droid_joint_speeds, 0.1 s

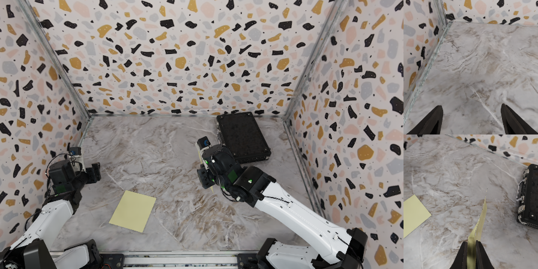R joints 48 68 68 -43 13 12, 253 -80 262, 64 37 -67, 50 -86 1, 8. L joints 17 63 27 5 8 6, 329 384 135, 85 12 -52, 14 -99 0, 70. Camera -125 -54 887, 64 -2 -77, -1 -100 2

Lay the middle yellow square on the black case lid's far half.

[-0.06, 0.02, 0.03, -0.01, -0.04, -0.02, 1.00, 0.00, 0.00, 0.00, 0.00, 0.00, 0.00, 0.32]
